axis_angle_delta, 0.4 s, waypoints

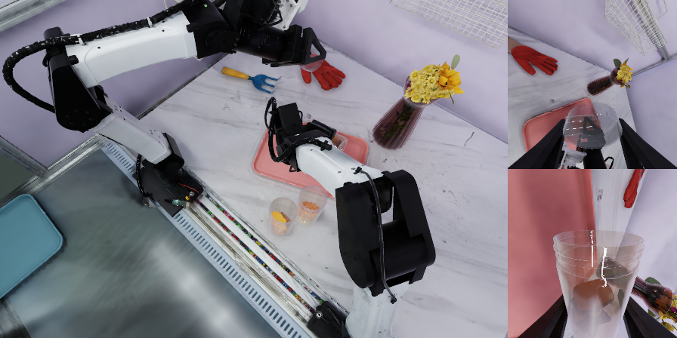R 338 32 87, 80 -9 -60, 61 16 78, 64. L 358 145 294, 75 -42 -51, -5 -81 59, 67. Camera -89 -114 716, 33 33 -88, 68 -73 -2

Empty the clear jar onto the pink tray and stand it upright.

right position: 1.6 -3.4 0.5; rotation: -0.88 0.05 0.47 15.9; gripper: 5.0
left position: 0.8 -0.4 1.8; rotation: 0.27 -0.80 -0.54 26.6; gripper: 5.0
